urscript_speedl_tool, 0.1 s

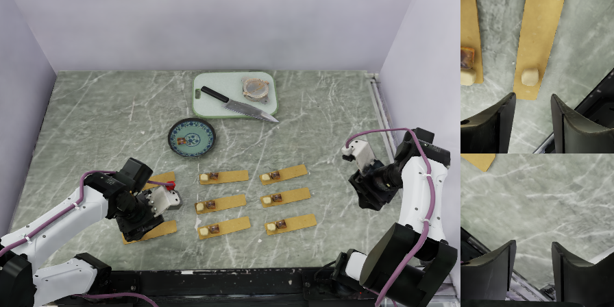R 366 826 377, -30 92 24, 65 1 76, 40. L -218 903 315, 21 97 7, 46 -3 -89, 40. Camera 955, 2 85 52, 100 -3 0

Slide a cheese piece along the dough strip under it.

speedl(in_tool([0.000, 0.000, 0.000, 0.00, 0.00, 0.00]), a=5) # right
rq_move(140) # right
speedl(in_tool([-0.005, -0.002, 0.028, 0.05, 0.00, 0.04]), a=5) # left
rq_move(140) # left
